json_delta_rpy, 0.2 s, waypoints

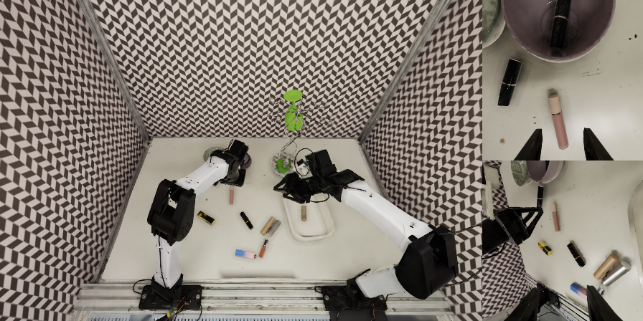R 303 -71 182, 24 66 -71, -15 -70 -70, 49. L 411 103 91, 34 -7 -94, -21 -98 0, 38. Camera -115 70 877, 63 0 -78, 0 -100 0

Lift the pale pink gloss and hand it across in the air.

{"right": {"position": {"x": 4.4, "y": 13.0, "z": -5.7}, "rotation": {"roll": 5.0, "pitch": 1.5, "yaw": 1.1}}, "left": {"position": {"x": -29.2, "y": 6.3, "z": 8.1}, "rotation": {"roll": -0.6, "pitch": -2.2, "yaw": 5.9}}}
